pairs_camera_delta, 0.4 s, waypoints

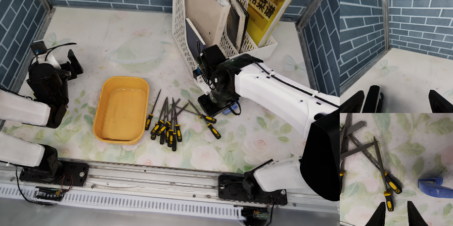R 139 -14 702, 0 31 95, 86 -48 16, 32. L -379 -187 728, -29 -80 53, 95 -28 10, 93. Camera 710, 0 -43 -90

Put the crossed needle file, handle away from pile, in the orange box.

R: position x=-6 y=+21 z=+5 rotation rx=-8.4 ry=-1.0 rz=-2.7 grip=-4
